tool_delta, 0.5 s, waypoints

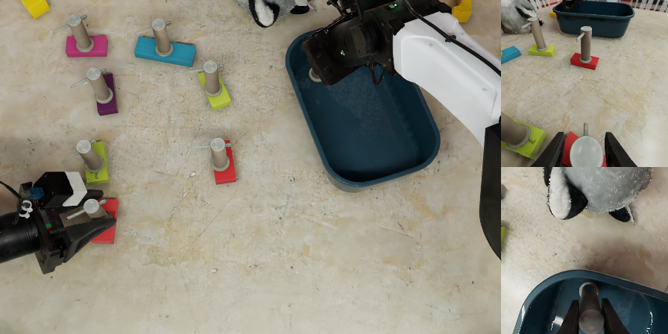R 98 791 475, -27 88 38, 82 0 58, 20. L -201 800 247, 81 42 41, 46 0 -89, 37. Camera 853, 0 93 36, 100 0 0

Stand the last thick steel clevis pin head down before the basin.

R503496465502494500480 L531519462493498494501
